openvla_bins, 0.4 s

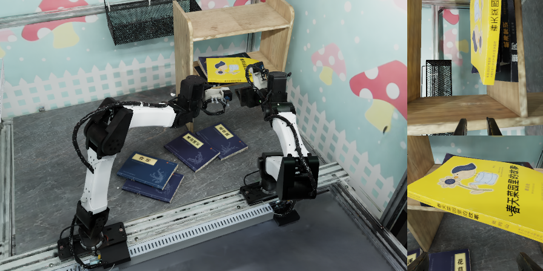R 158 -168 1345, -42 -38 82, 90 -28 34, 79. L -5 -184 1329, 18 -55 81, -1 83 56, 15. Camera 1018, 1 -75 -66

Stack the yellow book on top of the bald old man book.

112 132 148 139 124 130 222 107 127 134 112 131 134 1
